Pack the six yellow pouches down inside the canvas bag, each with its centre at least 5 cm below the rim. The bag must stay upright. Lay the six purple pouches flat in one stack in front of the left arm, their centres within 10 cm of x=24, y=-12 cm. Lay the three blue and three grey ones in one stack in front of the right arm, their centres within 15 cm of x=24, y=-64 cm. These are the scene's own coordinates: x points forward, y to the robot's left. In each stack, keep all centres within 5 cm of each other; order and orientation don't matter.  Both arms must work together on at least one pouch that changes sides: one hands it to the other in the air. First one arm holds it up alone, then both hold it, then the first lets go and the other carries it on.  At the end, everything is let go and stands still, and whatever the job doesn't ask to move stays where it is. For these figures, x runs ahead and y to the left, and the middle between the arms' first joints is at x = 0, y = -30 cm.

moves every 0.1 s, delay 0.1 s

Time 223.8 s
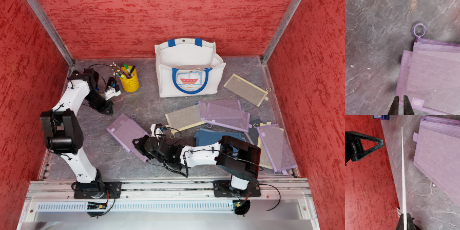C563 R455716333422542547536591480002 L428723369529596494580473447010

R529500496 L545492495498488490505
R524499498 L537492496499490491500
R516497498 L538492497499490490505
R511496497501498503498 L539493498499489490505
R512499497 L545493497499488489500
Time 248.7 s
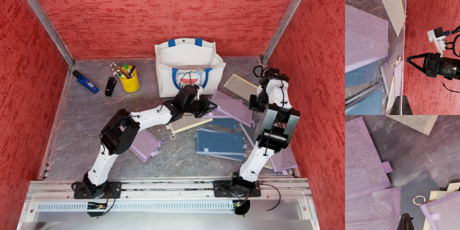C563 R598727370501600500596499473000 L551710372591538519537407509003

L499508500
L499507500
L500508499
L500507499
L500507499
L500507499
L500507499
L500507499
L500507499
R495500509499497500500 L485505498
R490498518499493500500 L470503497
R491497517499493500500 L472499498
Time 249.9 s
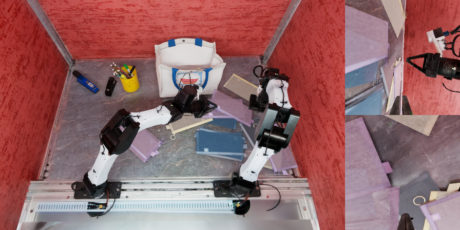C563 R599727372501600500596499473000 L548717370589542519540409511003

R488504517499490500500 L468479500503502497497
R487510516498488501500 L466466501506503494497
R486516521498487501500 L459467495506505495497
R487521522498485501500 L458472494505505495497
R487524520499485500500 L458477492505506496497
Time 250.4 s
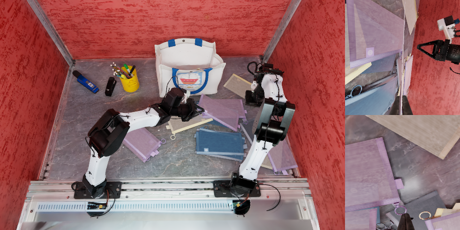C563 R595732379500600498599500485000 L532715369589542518541410513003

R489524520501485500500 L458481491504506496497
R493516516502488500500 L458483490504506497497
R496508512502492499500 L458482490505506497497
R497501508502495499500 L458482490505506497497
R497499506502496499500 L458484489504507497497
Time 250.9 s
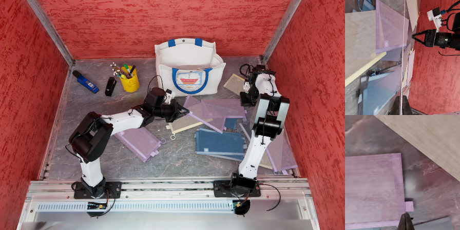C563 R593738383500600498600500495000 L514713366589542516540409511003

R497499506501497500500 L457487488504507497497
R497499505501497500500 L457490486503507498497
R497499504 L456493484502507499497
R498501501 L456493484501508499497
L456494484501508499497
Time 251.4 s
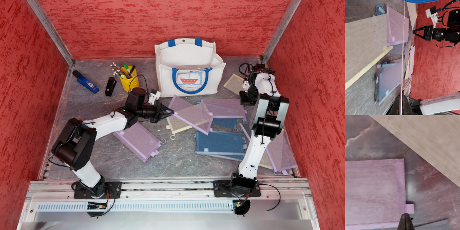C563 R592738384500600499600500498000 L497711364591540514539408508003

L456496482500508500497
L456498480500508500497
L456499479499508500497
L456500478499508499497
L456500477498509499497
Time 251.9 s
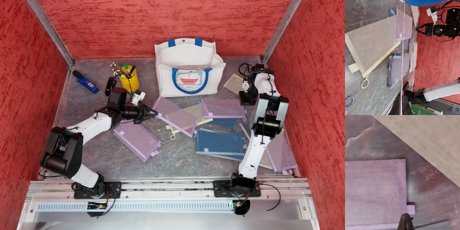C563 R592738384500600499600500499000 L478710362591541513540409505003

L457500475498509499497
L457500475498509498497
L458495476499509497497
L459492478500509496497
L460494478499508496497
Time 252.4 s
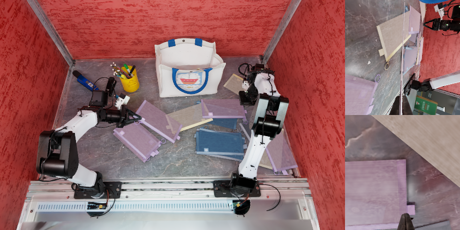C563 R592738384500600499600500499000 L459712359590543510543410503003

L461498475497508496497
L461498474496508495497
L462496475496508494497
L462496475497507495497
L475494477497506495497
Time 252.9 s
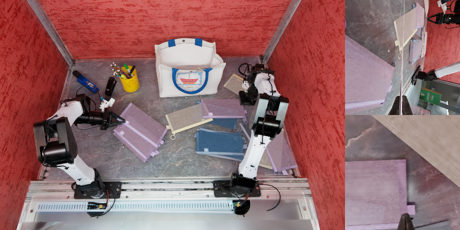C563 R592738384500600499600500499000 L441716355590543505543410501003

L484493479496506496497
L488492483496505496497
L492498487495503496497
L495504490495501496497
L500506491494501496497
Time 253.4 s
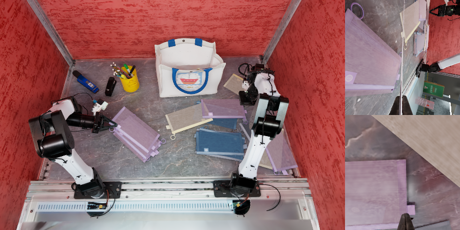C563 R592738384500600499600500499000 L435718352590543502543410497003

L502506491494500495497
L498515492494500496514
L494522493494500497513
L492526494495500498509
L493520494495499498500
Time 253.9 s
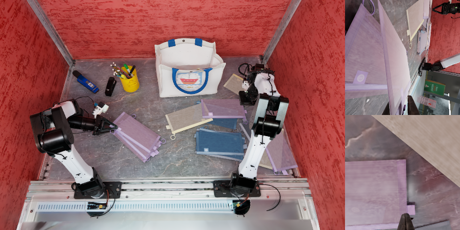C563 R592738384500600499600500499000 L433726351590543500543410499015

L495515494496499498508
L497511494496499498508
L498510494495499498500
L499508493495499498500
L499507493495499498500
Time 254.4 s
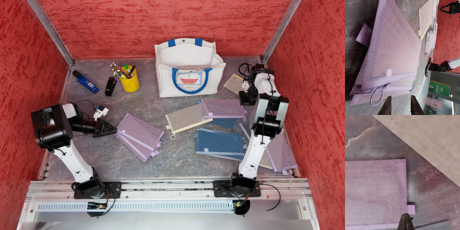C563 R592738384500600499600500499000 L431732352589545501545411497022

L499504493494499497500
L501504492493499497500
L503504492493499496500
L504503492493500496500
L504501492493499496500
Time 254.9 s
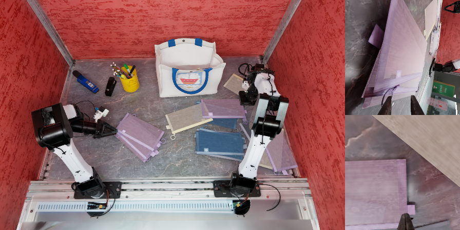C563 R592738384500600499600500499000 L431736352589546501546411496022

L503499492493499496500
L503496492493499496500
L503495492493499495500
L503495492492499495500
L503495492492499495500
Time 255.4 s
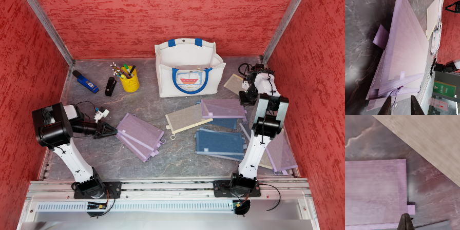C563 R592738384500600499600500499000 L431737352589546501546411496022

L504495492493499496500
L503494494495499496500
L502494496496499497500
L502495497497499497500
L501497499
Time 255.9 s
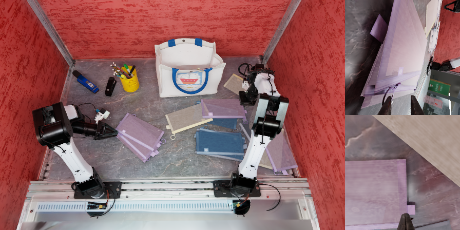C563 R592738384500600499600500499000 L432736349590544498544410501022

hold
hold
hold
hold
hold
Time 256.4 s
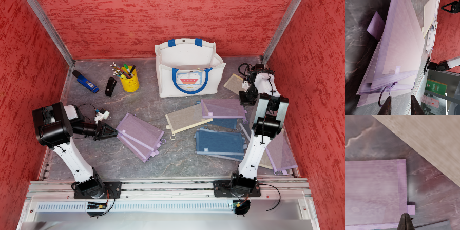C563 R592738384500600499600500499000 L432735349591542499542409502022

R499508502 L499499501501500509509
R499516504 L498498501501500516509
R500518503 L486498501501500523507
R500518502 L474498503502501527500
R499513501 L462495503501500522500
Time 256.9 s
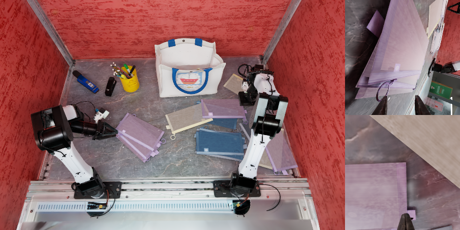C563 R592741385500600499600500499000 L430733349584554499554416502033

R499509501 L455490503500500515500
R499507500 L465489502501500510500
R499507499 L496488500500501506500
R499507498 L524489499499502503500
R498507498 L525490500499502503500
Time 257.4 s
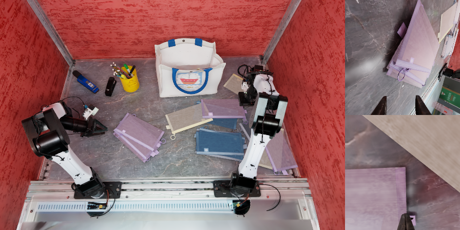C563 R592742385500600499600500499000 L422731351578562500562422504033

R498508498 L528488507502497502500
R499507500 L530490513504493501500
R499507501 L538490515504492501500
R499507500 L543489518505492500500
R498509498 L542489522505491500500
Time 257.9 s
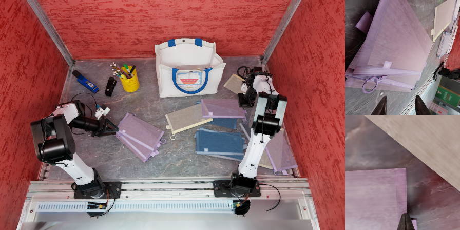C563 R592744385500600499600500499000 L437728350578563499563422506033

R498510498 L540490524505489499500
R498510497 L541491525506489499500
R498509497 L542490526506488498500
R498509497 L543489528507488498500
R498509497 L543488530508488497500
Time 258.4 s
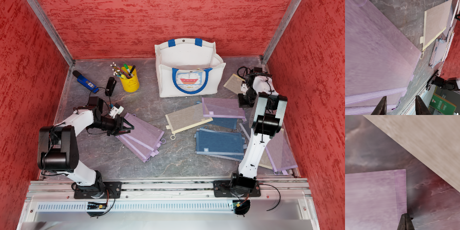C563 R592744385500600499600500499000 L455728352578562503561422513033

R498509497 L543488531509488498500
R498509497 L543488532509488498500
R498509497 L543486533510487498505
R498509497 L544486533510487498505
R498509497 L544488533510486498500
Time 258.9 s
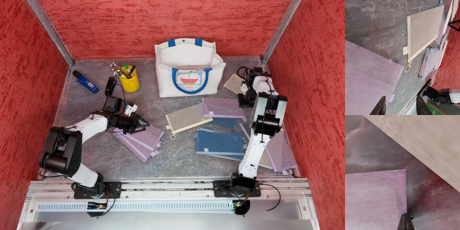C563 R592744385500600499600500499000 L472727355579561509559421516038

R498509497 L544490532509486497500
R498509497 L545490533509486497500
R498509497 L545487534510486496500
R498509497 L548483536511486495500
R498509497 L550479538513486494500
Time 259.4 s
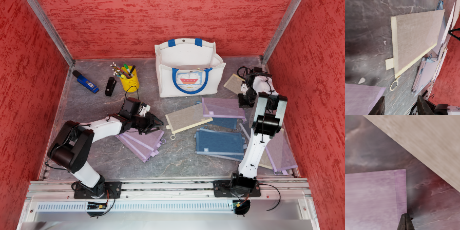C563 R592744385500600499600500499000 L491731358577563514559422523038

R498509497 L551478538513486493500
R498509497 L551479537512486492500
R498509497 L551480535511486492500
R498509497 L551480534511486492500
R498509497 L551480533511486491500
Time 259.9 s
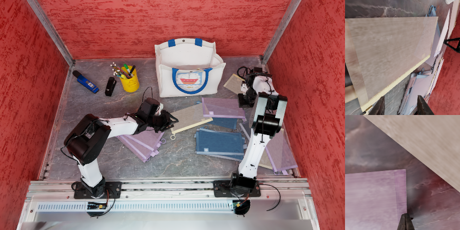C563 R592744385500600499600500499000 L506733362576562521557422525038

R498509497 L552480532511486491500
R498509497 L551481531511486491500
R498509497 L547482530510487491500
R498509497 L542483528510487491500
R498509497 L535483526510488491500
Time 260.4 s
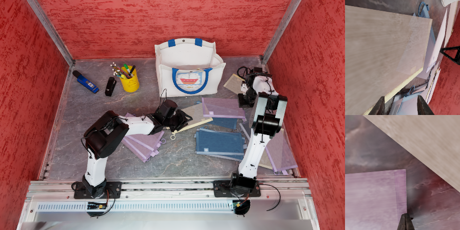C563 R592744385500600499600500499000 L523737366574561528554421528038

R498509497 L530482524509489491500
R498509497 L527480522509491491500
R498509497 L524481520509492491500
R498509497 L519481517508493492500
R498509497 L517482516508494493500
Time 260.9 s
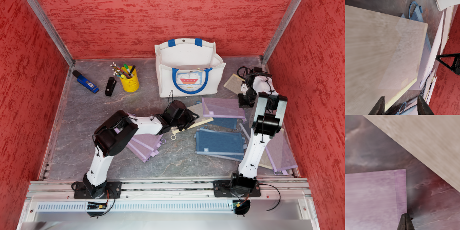C563 R592744385500600499600500499000 L530738369574558534551419529038

R498509497 L516484516507494493500
R498509497 L516485516507495494500
R498509497 L516486515507495494500
R498509497 L516488515506495494500
R498509497 L514488513506495495500
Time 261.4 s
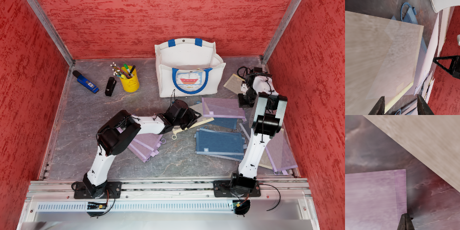C563 R592744385500600499600500499000 L533738371575557535549418528038

R498509497 L511489512506495495500
R498509497 L509489510505495495500
R498509497 L508489510505495495500
R498509497 L508488510505496495500
R498509497 L508488510505496495500
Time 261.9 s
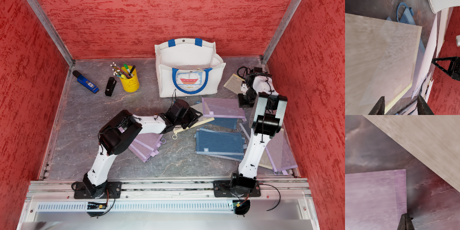C563 R592744385500600499600500499000 L534738372575556536548417528038

R498509497 L507489509505496496500
R498509497 L506489507504497496500
R498509497 L504490505504498497500
R498509497 L504490504503499497500
R498509497 L503491503502500498500
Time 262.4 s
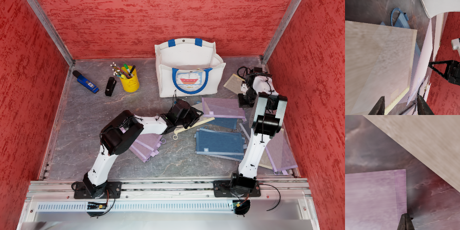C563 R592744385500600499600500499000 L535737374574553541546415527038

R498509497 L502493501
R498509497 L502495500
R498509497 L501497499
R498509497 L500498499
R498509497 L500498499
R498509497 L500498499
R498509497 L500498499
R498509497 L500498499
R498509497
R498509497
R498509497
R498509497
R498509497
R498509497 L500501499501501499500
R498509497 L501503499
R498509497 L503503500
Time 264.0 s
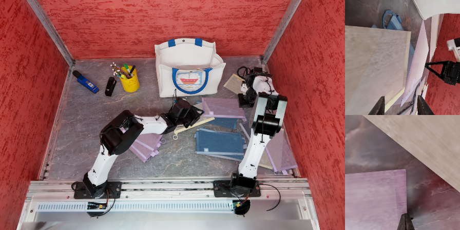C563 R592744385500600499600500499000 L536735375575552541544414526038

R498509497 L504504501
R498509497 L507505503
R498509497 L511505504
R498509497 L514507506
R498509497 L514514506
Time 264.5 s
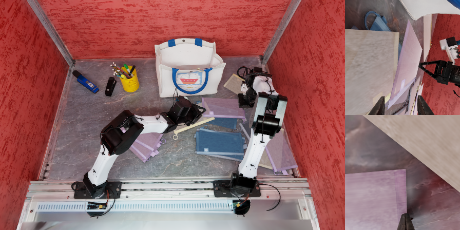C563 R592744385500600499600500499000 L540731377577547542541412524038

R498509497 L516519507498501503500
R498509497 L518521509497500504500
R498509497 L512520506497500504500
R498509497 L505517501497500505500
R498509497 L497521497496500505479
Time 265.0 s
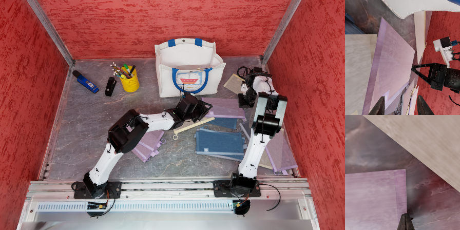C563 R592744385500600499600500499000 L547730380578546542541411522038

R498509497 L495523497497500504479
R498509497 L493523499497499504472
R498509497 L491525500497499504482
R498500497 L490524500497499503495
R498492497 L490523499497499503500
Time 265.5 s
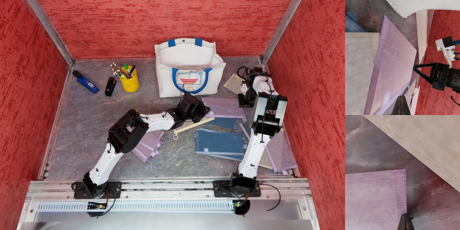C563 R592744385500600499600500499000 L546731379577548542542412523000

R501478497 L494512499499499501500
R504464498500501500500 L497498500500499499500
R506453498 L504477502503500495500
R508447498 L509460503504500492500
R506457496 L508452503504500491500
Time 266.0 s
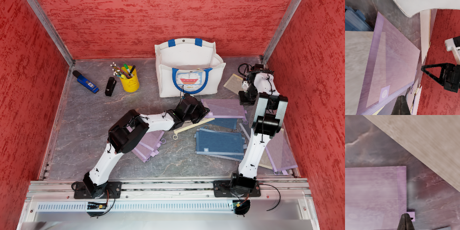C563 R592737386500600498600500499000 L546732379577548541542412524000

R505468494 L506449505505499491500
R503478492 L504453503504499492500
R502481494 L503463502502500494500
R503481497 L502473501501500496500
R503481498503499499500 L501478501
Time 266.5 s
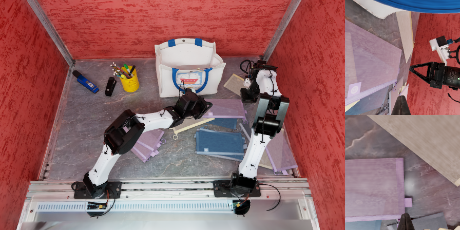C563 R593734385499600496600501498000 L548720380580540544535408519000

R503482499503499499500 L500480500
R503487501 L500478500
R502493502 L500477500500500497500
R501499502 L500478500500500497500
R500502500 L500482500
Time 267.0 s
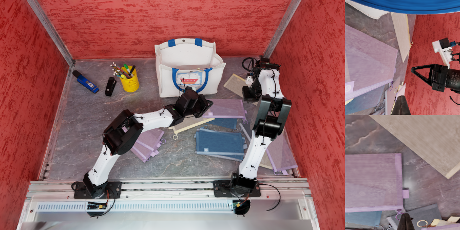C563 R594729385500600499600500499000 L548717380581540544535408519000

R500502500 L500485500
R500502501 L500487499
R500502500 L500487499
R501502501 L500487500
R501502501 L500490500
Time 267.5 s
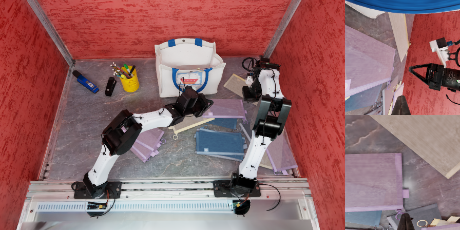C563 R594729385500600499600500499000 L548714380581539544534408520000

R500502501 L500495501
R500502501
R501502501 L499504501
R500502501 L499504500
L500504500
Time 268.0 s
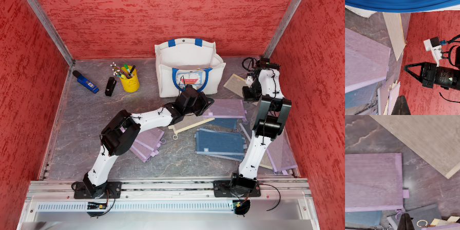C563 R594729385500600499600500499000 L548712380582538544533408519000

R500502500 L500503500
L500503500
R500502500 L499503500
R500502500 L500503500
L500503500
L500503500
R497509501 L490506494499496502514
R494516503 L480509487498492504509
R493524502 L473521483496489505527
R494529499 L475523483497487504519
R493530499 L479523488498487503511
R493523500 L484517494500489501500
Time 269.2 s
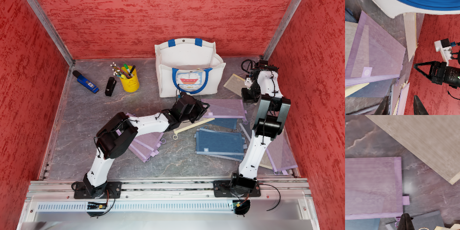C563 R593734385500600499600500499000 L540721373574547548538412528029

R495515501 L487514498500490501511
R495509500 L490509501501491500511
R496507498 L491509500501491500505
R495507496 L492511498501492500500
R495508495 L492513497500493500500
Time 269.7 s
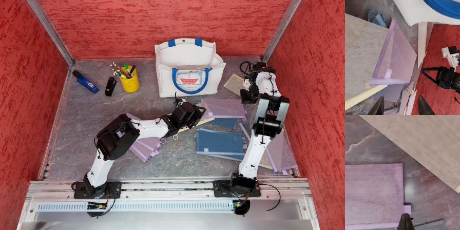C563 R593736386500600501600500499000 L536727372568550554538413533039

R495508495 L493512498500494501500
R496506496 L493512499500495501500
R497503498 L493513499500495501500
R499502499 L493515498500496502500
R500502499 L494516498500496502500
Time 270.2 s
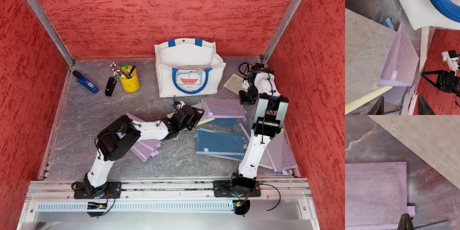C563 R592738385500600499600500498000 L535729372565550557536413535039

L495514498500497502500
L495514498500497501500
L495514498
L495514498
L496513498
